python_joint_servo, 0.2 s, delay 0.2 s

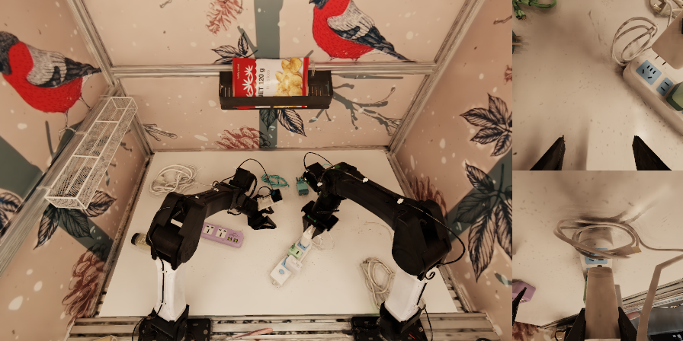R joints 28 107 86 -74 -19 71, 259 -105 118, -24 25 -94, -69 -73 -2, 26. L joints -26 115 74 -25 43 47, 339 15 68, -4 -73 -69, -99 -8 14, 61. Camera -119 68 882, 64 0 -77, -1 -100 -1
right.servo_j([0.489, 1.859, 1.494, -1.290, -0.328, 1.234])
right.gripper.move(0.026)
left.servo_j([-0.447, 2.006, 1.285, -0.437, 0.750, 0.818])
left.gripper.move(0.061)

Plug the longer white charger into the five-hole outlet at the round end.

right.servo_j([0.493, 1.870, 1.483, -1.297, -0.313, 1.232])
right.gripper.move(0.000)
left.servo_j([-0.432, 2.148, 1.384, -0.599, 0.944, 0.774])
left.gripper.move(0.060)
